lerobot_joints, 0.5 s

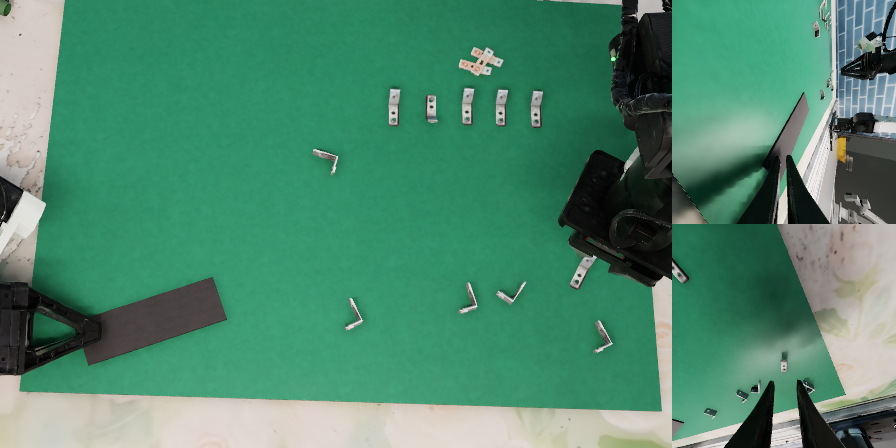R joints 5 88 55 -57 0 35, 247 -288 54, -1 0 -100, -51 -86 1, 23. L joints -9 88 19 3 56 -15, 197 132 19, 8 -85 -52, -18 -52 83, 6. Camera 1 -3 854, 32 -8 -94, -4 -100 7
{"right_j1.pos": 4.6, "right_j2.pos": 88.3, "right_j3.pos": 54.8, "right_j4.pos": -57.0, "right_j5.pos": 0.3, "right_j6.pos": 34.6, "right_grip.pos": 25, "left_j1.pos": -8.9, "left_j2.pos": 88.2, "left_j3.pos": 19.2, "left_j4.pos": 3.2, "left_j5.pos": 55.5, "left_j6.pos": -14.7, "left_grip.pos": 7}

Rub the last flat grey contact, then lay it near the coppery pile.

{"right_j1.pos": 4.4, "right_j2.pos": 89.2, "right_j3.pos": 54.8, "right_j4.pos": -56.0, "right_j5.pos": 0.2, "right_j6.pos": 35.9, "right_grip.pos": 25, "left_j1.pos": -9.2, "left_j2.pos": 88.3, "left_j3.pos": 19.1, "left_j4.pos": 1.9, "left_j5.pos": 54.6, "left_j6.pos": -14.6, "left_grip.pos": 8}
